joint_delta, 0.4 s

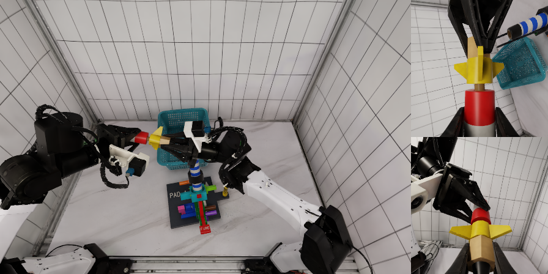R joints 39 80 63 35 -45 4, 246 46 428, 8 97 21, 98 -11 15, 25. L joints -36 64 97 -57 1 90, 246 130 448, 73 -55 -42, -34 24 -91, 33. Camera -123 -60 886, 65 0 -76, 0 -100 0

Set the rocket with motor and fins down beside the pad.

R504506504504494503489 L478507494509508492489
